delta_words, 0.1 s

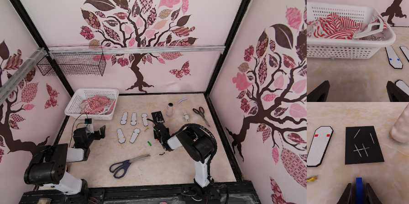R 41 876 521, -13 58 80, 99 -1 17, 25. L -372 812 492, 8 38 92, 100 -7 -6, 94. Camera 894, 0 75 66, 100 0 0

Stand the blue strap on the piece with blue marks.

R down 3 away 3 ccw 1 close 1
